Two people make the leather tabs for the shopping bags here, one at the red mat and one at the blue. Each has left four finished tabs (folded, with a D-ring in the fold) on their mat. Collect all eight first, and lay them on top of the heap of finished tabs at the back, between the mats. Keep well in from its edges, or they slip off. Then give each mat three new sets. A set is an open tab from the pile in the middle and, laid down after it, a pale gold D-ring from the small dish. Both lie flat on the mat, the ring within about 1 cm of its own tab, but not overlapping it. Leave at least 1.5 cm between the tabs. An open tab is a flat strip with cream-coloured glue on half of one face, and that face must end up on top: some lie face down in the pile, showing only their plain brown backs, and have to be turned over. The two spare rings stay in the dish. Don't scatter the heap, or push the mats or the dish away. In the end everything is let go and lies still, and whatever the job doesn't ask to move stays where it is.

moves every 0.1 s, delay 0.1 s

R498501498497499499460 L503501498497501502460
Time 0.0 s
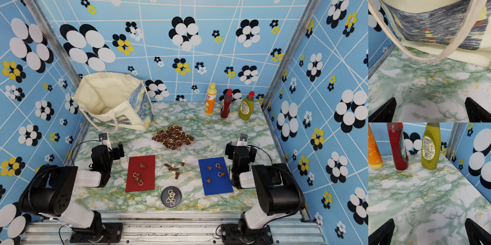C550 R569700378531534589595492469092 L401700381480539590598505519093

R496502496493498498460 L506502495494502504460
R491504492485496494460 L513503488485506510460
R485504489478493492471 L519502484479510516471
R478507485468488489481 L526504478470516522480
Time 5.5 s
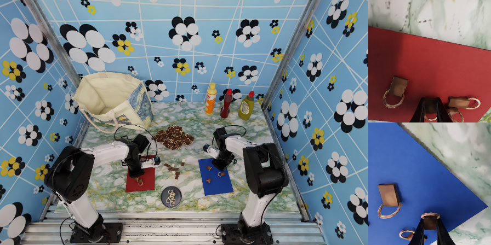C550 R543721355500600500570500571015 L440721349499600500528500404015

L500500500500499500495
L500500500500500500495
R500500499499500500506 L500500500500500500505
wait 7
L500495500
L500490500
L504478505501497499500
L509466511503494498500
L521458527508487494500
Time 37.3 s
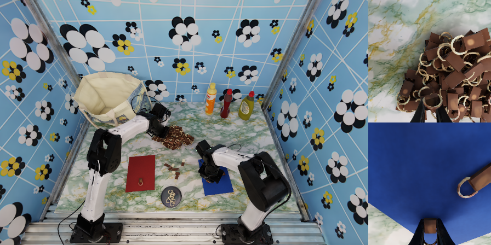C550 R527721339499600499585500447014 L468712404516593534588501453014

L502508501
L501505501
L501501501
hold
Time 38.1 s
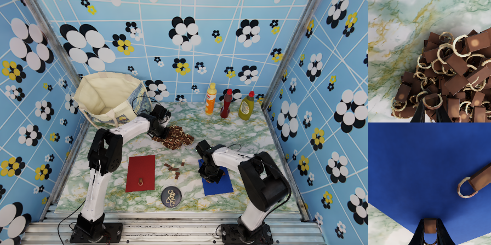C550 R527721339499600499585500447014 L468715404517592534589500454014

R500488500 L500499500500500500512
R497477507501496501500 L500491500500500500507
R493465516503493502500 L500483500
R484461534507484503500 L499470499
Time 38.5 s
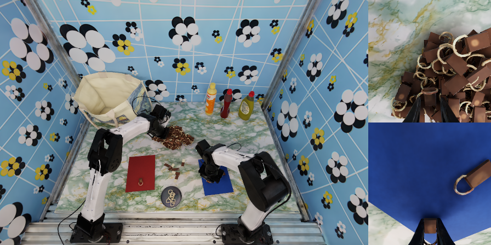C550 R526719340500600498585499447014 L468715404517593534589500454026

R480464545509477504500 L500458500
R475477559511468503500 L496455491499497499500
R473490567511461501500 L492457480497494499500
R470497574513456500500 L484465460493489499500
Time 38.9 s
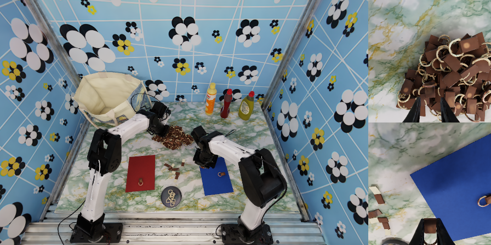C550 R518710355495600508594508468014 L468709403516593532589500455026

R468496582517454500500 L479472446490484499500
R468493584520454500500 L471482430487479500500
R468491582521456499500 L470486423485476500500
R473493570518462498500 L469488417484474501500
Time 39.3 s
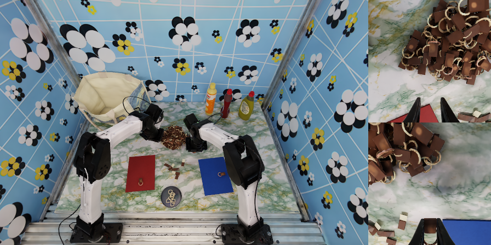C550 R508711378490598518599508511014 L460705387512597523595495470026

R478495561516467498500 L468487416485472502500
R487500542512476498500 L468491418486471503500
R493503529509483499500 L468495421486472504500
R498503518506490500500 L472505432488475505500
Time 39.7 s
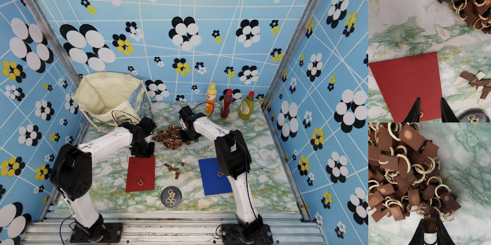C550 R501713394486595526591503541014 L450704361506599510600494497026

R498502515505494501500 L475513441489477505500
R499500514505497502500 L482518457492483504500
R499500513504499503500 L488519472495488503500
R500501511503499503500 L495513488499493501500
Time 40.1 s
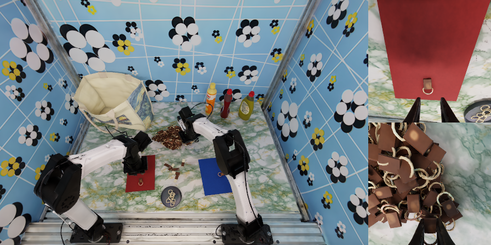C550 R500714395485595527589500546014 L442710342499600498598501517026

R501503509502499502500 L500509496502496500500
R502503508 L501502500
R502502507
R502501507 L500497499
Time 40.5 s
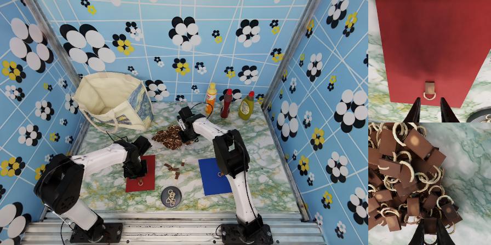C550 R500715396485595528588500547014 L442714341500600498597500522026

R502501507 L499497497
R502501506 L498497496
R500501504 L498497497
L497497497
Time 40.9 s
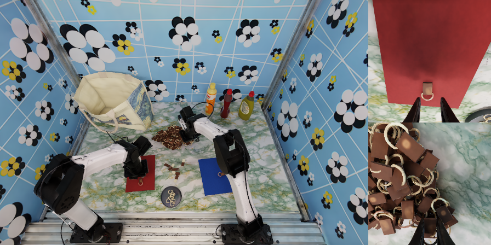C550 R501715398484594530588500547015 L443714341501600499597500523026

R498499500 L497497497
R498499500 L497497498
R498499500 L497498499
L498500499
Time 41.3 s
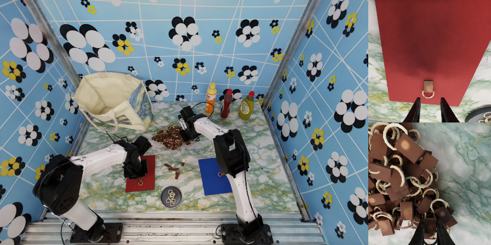C550 R501715398484594530588500547015 L442713341500600499597500522026

hold
hold
hold
hold
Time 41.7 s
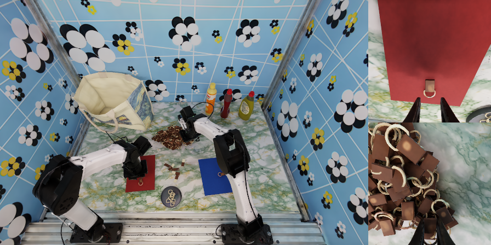C550 R501715398484594530588501547015 L442713340500600499597501522026

R500499500500501500515 L500502501500501500500
R500499500501501500515 L499504501500502500500
R500493500500501500510 L499510501
R500487500 L499515502500504500500
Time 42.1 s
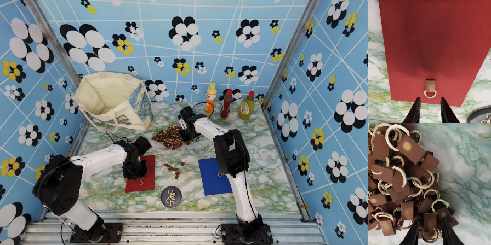C550 R501715398483594530588501547028 L442714340499600498597501522026

R501478498500499499500 L501518504501503499500
R502471497 L502520506501503499500
R511473487500492496500 L502519506
R520475477499486494500 L502517506
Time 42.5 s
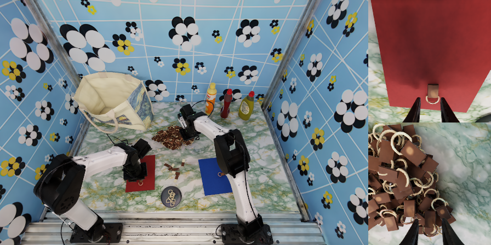C550 R501713398484594529588500548029 L441718339499600498598501521026

R534477462499476490500 L503511506
R544479452498469487500 L503508505
R553483442497460485500 L502507504
R556486438496454485500 L501507504
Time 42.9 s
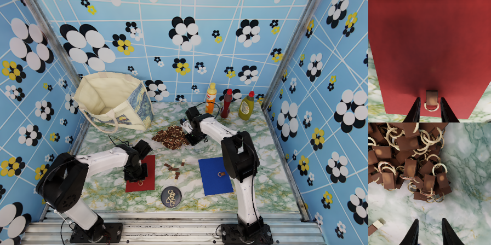C550 R511710386488597522575495566029 L441719340500600499598501520026

R559489433494449485500 L500507503
R559490431493447486500 L500506503
R555492433492447488500 L501505502
R552494435491449490500 L500503502
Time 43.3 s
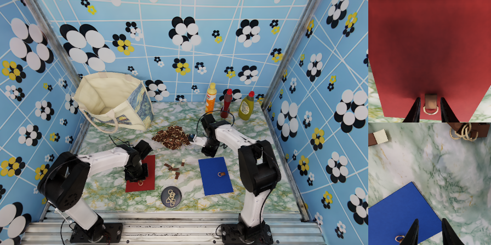C550 R529708367494599512538492592029 L442721340499600499598501519026

R544500444491455492500
R538505451492461493500
R526511464494471495500
R518514474495479496500
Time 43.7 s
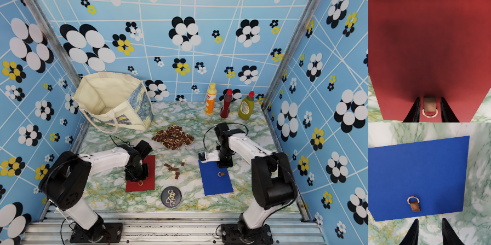C550 R543709352498600502499498600029 L442721340500600499598501518026

R510511486498487497500
R507508492500493498500
R505504494500496498500
R505501494
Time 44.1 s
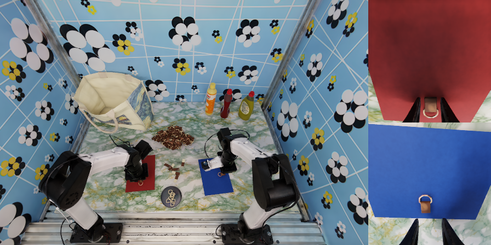C550 R545713348499600500485500599029 L442721341500600499598501519026

R506499493
R506499492
R506499491498500498500
R506499491498500498500
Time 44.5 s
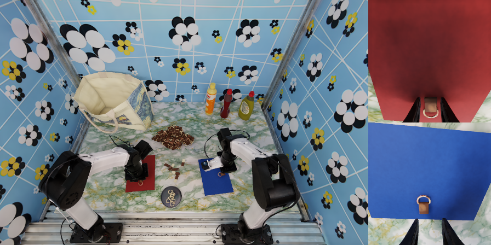C550 R545714349499600501484499599029 L442721341500600499598501519026

R505499492
R504498493
R502497495
R501498497
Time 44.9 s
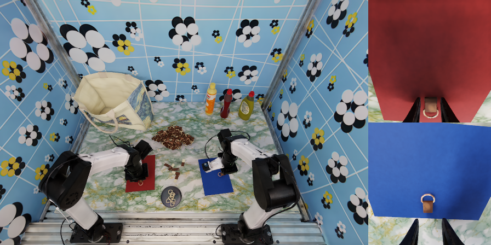C550 R546714347500600500484500599029 L442721341500600499598501519026

hold
hold
hold
hold
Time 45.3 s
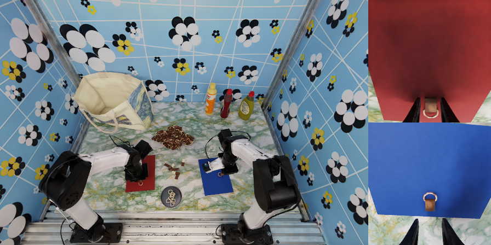C550 R546713347500600500484500599029 L442721341500600499598501519026

R500503500 L500499499500500500484
R500505501 L500499499500500500484
R500510501 L500500500500500500491
R500515503500499500500 L500500500500500500495
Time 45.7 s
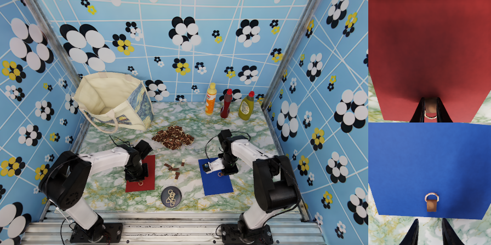C550 R546714346501600499484501599029 L442721341500600499598501519015

R500519504 L500500500500500500495
R500521505 L500500500500500500495
R499518505 L500500500500500500505
R499514506 L500499500
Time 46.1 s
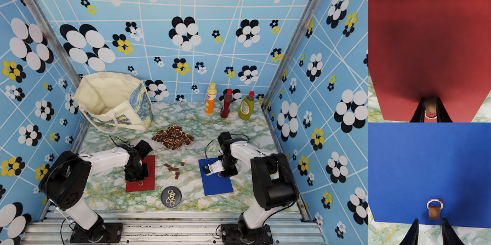C550 R547718345501600498484502599029 L442721341500600499598501519015

R499510506 L500500499
R499507506
R499506504 L500500500
R499505503
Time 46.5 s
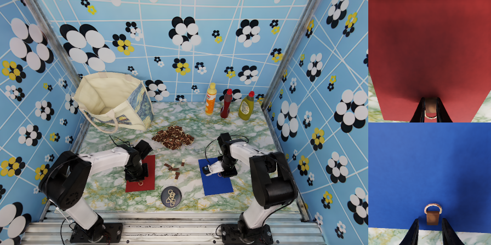C550 R547720346501600499483501599029 L442721341500600499598501519015

R499505503
R499505503
R499505502
R499502502
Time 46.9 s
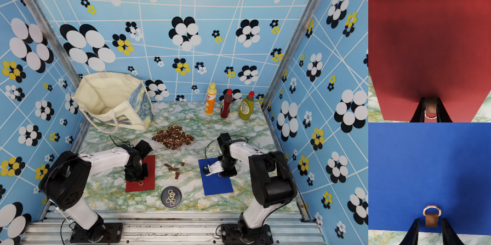C550 R547721346501600499483501599029 L442721341500600499598501519015

hold
hold
hold
hold
R500500500500500500481 L500493500
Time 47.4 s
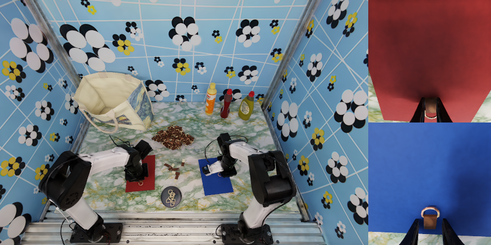C550 R547721347501600499483501599029 L442721341500600499598501519015

R500500500500500500481 L500487500
R500500500500500500490 L505474507501503500500
L511462517504506498500
L523458534507512496500
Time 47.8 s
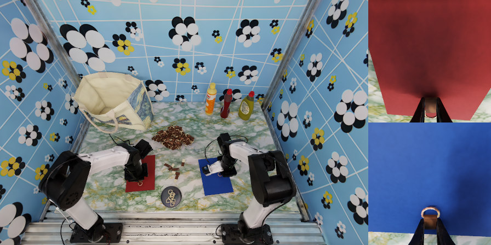C550 R547721347501600499483501599014 L442719341499600497598502518015

L528461542509518495500
R500500500500500500506 L536475553510524496500
L541490559511529497500
L546499566513532498500
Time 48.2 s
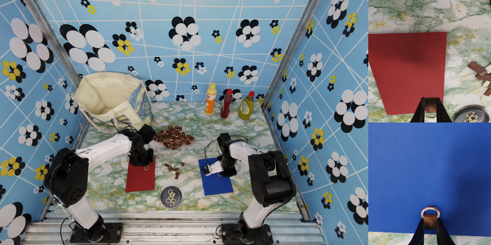C550 R547721347501600499483501599014 L452707357505600508600495503015

L550499572516535498500
L552495576519534497500
L553494575520534497500
L546496563518530499500
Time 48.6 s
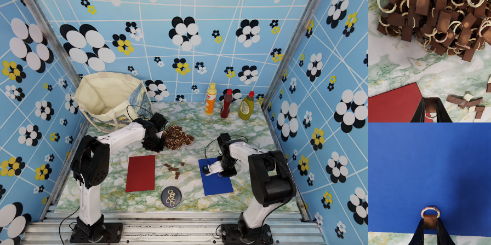C550 R547721347501600499483501599014 L465708378510598517596494473015

L541498554516526500500
L530502536512519500500
L522504524509514500500
L515505513507509499500
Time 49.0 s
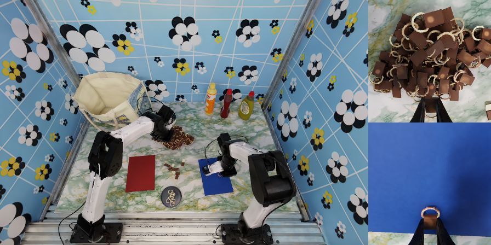C550 R547721347501600499483501599014 L475710393515596525588498453015

L514504511506506499500
L513504510506504498500
L511505508505503498500
L511506507504503499500
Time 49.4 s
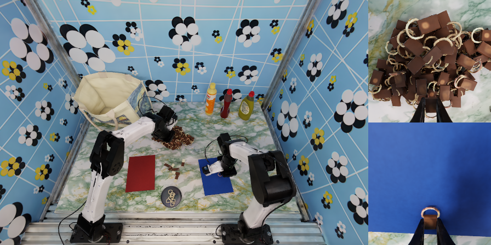C550 R547721347501600499483501599015 L476711395516595527586500449015

L509507505504503499500
L509506504503503499500
L509505504503503499500
L509503504503502499500
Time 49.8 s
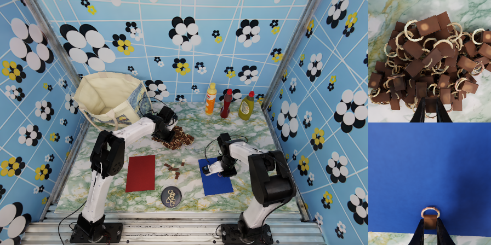C550 R547721347501600499483501599015 L476712395517595527586500448015

L509503504503502499500
L509503504503502499500
L508503503503502499500
L505503502
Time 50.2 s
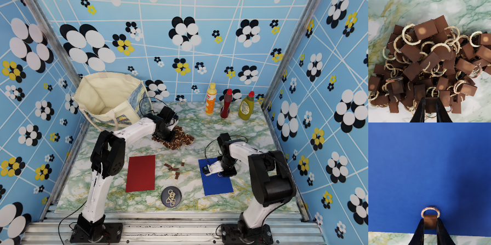C550 R547721347501600499483501599015 L477712396518594528585500448015

L502502501
hold
hold
hold
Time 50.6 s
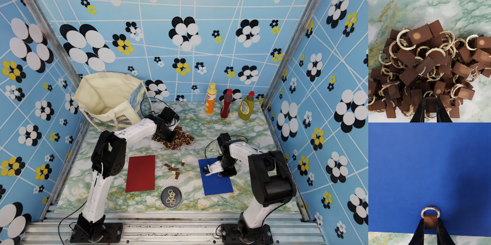C550 R547721347501600499483501599015 L478713396519594530584500447015

hold
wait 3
L500499500499500501514
L500499500499500501510
R500494500 L500494500500500500505
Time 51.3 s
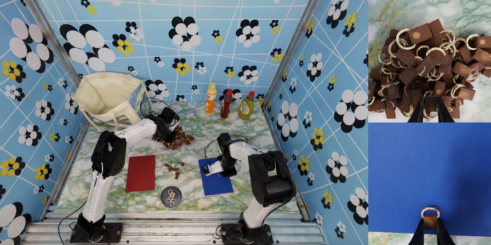C550 R547721347501600499483501599015 L478713396518594529584500446022

R500488500 L500486501
R494475504501503501500 L496478497499498499500
R487463510503506502500 L492472492498496499500
R473459520505513504500 L479473479495491499500
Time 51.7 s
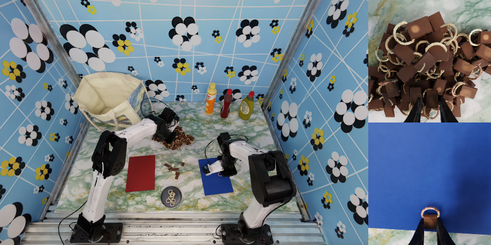C550 R546719347501600498484502599015 L478714395517595527584500447024

R461461524506520506500 L469472469493486499500
R446474529506528508500 L455473454490479499500
R437487533505535511500 L446476449489474500500
R428497540504541514500 L439482443487470501500
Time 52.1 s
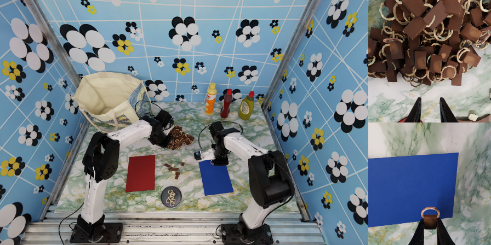C550 R534708358497600508500492600014 L469711383512597519590498456024

R423498547506545517500 L437485440486468502500
R419494554508547520500 L440487441487469503500
R418492556509547522500 L443488443487470503500
R423491553507544522500 L452491452490474503500
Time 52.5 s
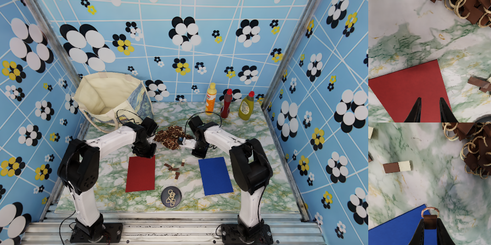C550 R512710371490598515538489592014 L449709365504600507598498483024

R427492550506541522500 L459494458491477504500
R439494542504535520500 L473497471494483503500
R449495535504530518500 L482500481496488502500
R465498525503522514500 L489499490498492500500
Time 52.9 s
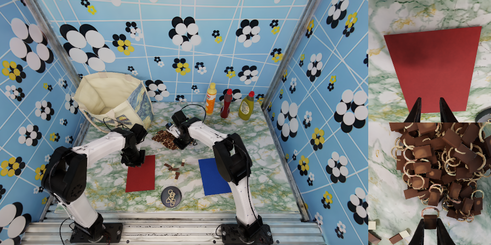C550 R491710385482595526570494572015 L438710353499600499600501501024

R475500518503516510500 L492498494500494500500
R483501513503510507500 L495495498501495499500
R487501510504506506500 L496494499502496499500
R488500509504503505500 L497493499502496499500
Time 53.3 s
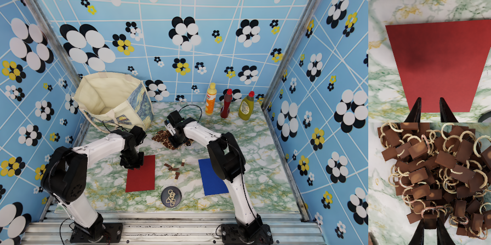C550 R486713389479594528580500560015 L437712352499600497600502504024

R489500508504502504500 L496493499501496499500
R491502505503501503500 L496492498501496499500
R492503504502501503500 L496492499501497499500
R492503503502501503500 L496493498501497500500
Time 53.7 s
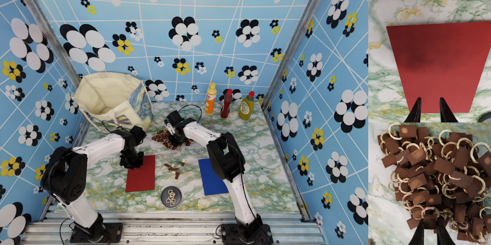C550 R485713390478593530581500559015 L437711352499600498600501505024

R493503503502501502500 L497495498
R493502502 L498499496
R493502502 L498500496
R493501502 L499501498
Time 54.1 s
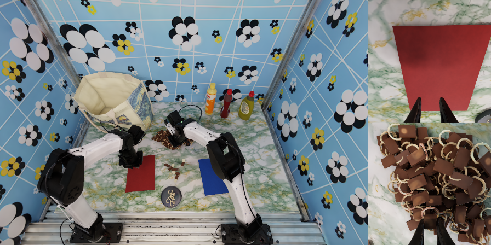C550 R485713390478593530581500559015 L436710352499600499600501507024

R494501502
R496501501
R498501501
hold
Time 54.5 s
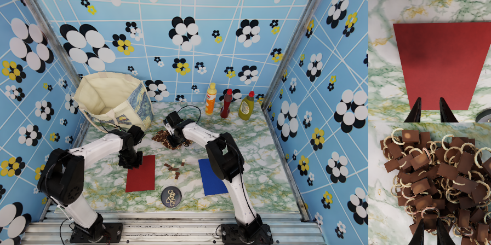C550 R483714391476592531581501559015 L436710351499600498600501508024

hold
hold
hold
R500500500500500500514
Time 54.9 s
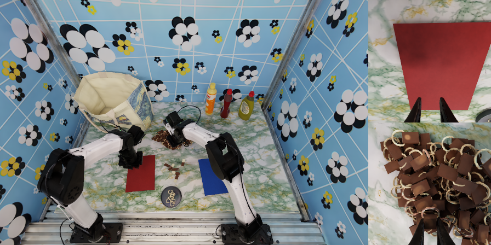C550 R483714391476592532581501558015 L436710351499600498600501508024

R500499500500500500511
R500492500500500500506
R500485500
R502479496498503500500
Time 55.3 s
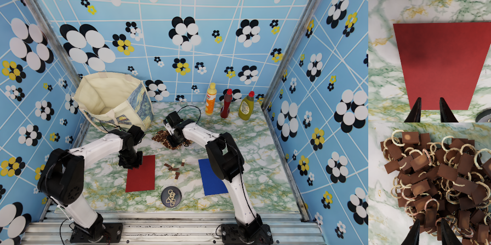C550 R483714391476592531581501558026 L436710351499600498600501508024

R503472493496506500500
R507473481490516501500
R513476468485526500500
R520481453479538498500
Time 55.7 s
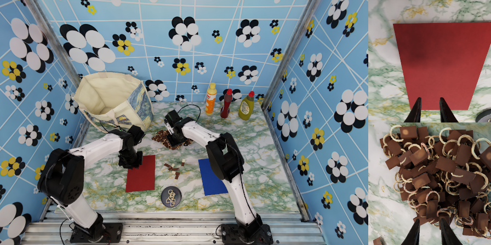C550 R484712387480594526586504551026 L436710351499600498600501508024

R525480445477546496500
R527485445478549494500
R529494446480549492500
R526505456484540492500
